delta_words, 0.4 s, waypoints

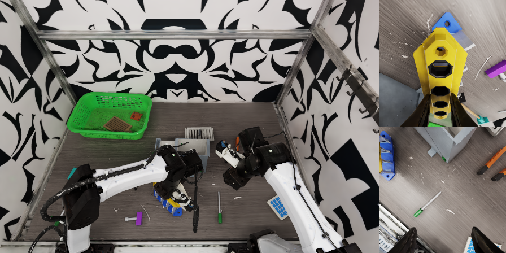R 158 689 327, -24 94 24, 70 0 71, 66. L -76 790 309, -16 98 10, -69 -4 -73, 24. Camera 884, 1 79 62, 100 -1 0

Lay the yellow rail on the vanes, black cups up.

R tipaway 0 open 1 L left 5 near 11 tipaway 1 tipright 1 close 24
